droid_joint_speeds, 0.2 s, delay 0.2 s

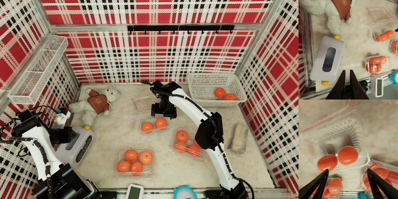R joints 36 137 135 -83 0 41, 388 -23 116, 6 4 -100, -8 -100 -5, 89. L joints 43 74 71 -77 30 40, 230 402 210, 44 -27 -86, -6 -96 27, 12. Camera -120 55 890, 64 0 -77, -1 -100 0

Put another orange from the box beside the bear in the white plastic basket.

[0.00, 0.01, -0.19, 0.22, -0.02, 0.01, 0.04, 0.00, 0.00, 0.00, 0.00, 0.00, 0.00, 0.88]
